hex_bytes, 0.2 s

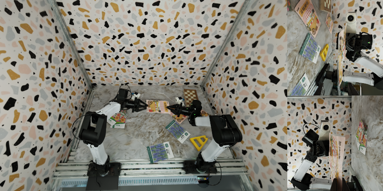R 192 715 489, -96 5 27, 5 100 -2, 6. L 26 700 485, 96 27 3, 27 -96 4, 30. Camera 902, 1 76 64, 100 -2 0

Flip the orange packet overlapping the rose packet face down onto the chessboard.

80E7E57BC7F780E7B5FFF8027F27A580380F7FF88A
